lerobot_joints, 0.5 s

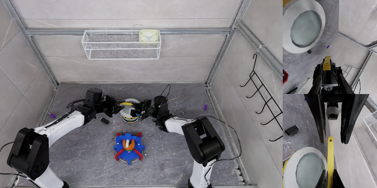R joints 25 105 54 37 -31 -64, 420 -22 164, 54 81 -22, 56 -15 81, 10. L joints -24 96 66 -1 30 -95, 405 40 192, 47 -76 -46, 55 -15 82, 26. Camera -120 -51 885, 65 -1 -76, -2 -100 0
{"right_j1.pos": 24.7, "right_j2.pos": 105.3, "right_j3.pos": 53.7, "right_j4.pos": 37.5, "right_j5.pos": -31.5, "right_j6.pos": -64.3, "right_grip.pos": 12, "left_j1.pos": -23.6, "left_j2.pos": 95.9, "left_j3.pos": 65.5, "left_j4.pos": -1.2, "left_j5.pos": 30.4, "left_j6.pos": -95.0, "left_grip.pos": 29}

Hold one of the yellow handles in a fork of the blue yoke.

{"right_j1.pos": 24.7, "right_j2.pos": 105.3, "right_j3.pos": 53.7, "right_j4.pos": 37.5, "right_j5.pos": -31.5, "right_j6.pos": -64.3, "right_grip.pos": 0, "left_j1.pos": -25.5, "left_j2.pos": 101.5, "left_j3.pos": 68.0, "left_j4.pos": 2.1, "left_j5.pos": 29.2, "left_j6.pos": -96.6, "left_grip.pos": 29}
